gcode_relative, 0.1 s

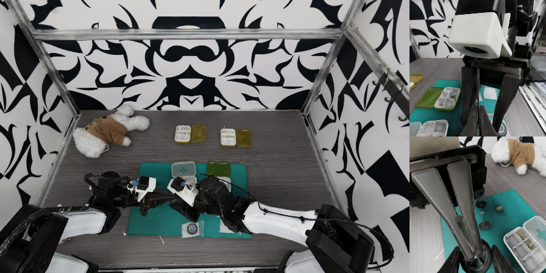R 216 43 144, 32 81 -49, 93 -38 -2, 34. L 217 57 170, 3 -100 -6, -100 -3 -2, 1. Camera -109 -33 892, 62 -3 -79, -2 -100 2

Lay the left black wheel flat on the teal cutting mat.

T1 G91 G1 X3.7 Y-1.3 Z-2.6 A0.7 B1.1 C-1.2 S27.7
T2 G91 G1 X0.4 Y0.2 Z-0.5 A0.2 B0.0 C0.2 S0.0
